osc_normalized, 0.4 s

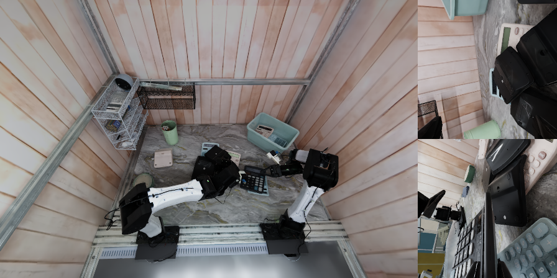R 272 -246 106, 5 96 -28, 38 -28 -88, 15. L 268 -26 199, 83 -26 -49, -48 10 -87, 86. Camera -120 66 893, 63 -2 -78, -3 -100 0

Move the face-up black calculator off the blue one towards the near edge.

[-0.035, 0.026, 0.023, -0.043, -0.075, 0.089, 1.00, 0.000, 0.000, 0.000, 0.000, 0.000, 0.000, -1.00]
